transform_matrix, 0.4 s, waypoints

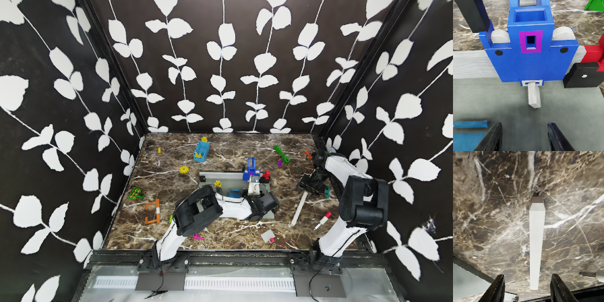R 274 -319 75, -13 15 -98, -57 -82 -5, 42. L 301 -63 60, 83 -1 -55, -2 -100 -2, 43. Camera -124 59 883, 63 0 -77, 1 -100 1
right matrix: 0.812 -0.568 -0.133 0.274 -0.550 -0.821 0.150 -0.319 -0.194 -0.048 -0.980 0.075; gripper: 0.042
left matrix: 0.551 -0.023 0.834 0.301 -0.032 -0.999 -0.006 -0.063 0.834 -0.023 -0.552 0.060; gripper: 0.043

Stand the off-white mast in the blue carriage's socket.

right matrix: 0.808 -0.549 -0.213 0.256 -0.529 -0.836 0.147 -0.316 -0.258 -0.006 -0.966 0.073; gripper: 0.043
left gripper: 0.044
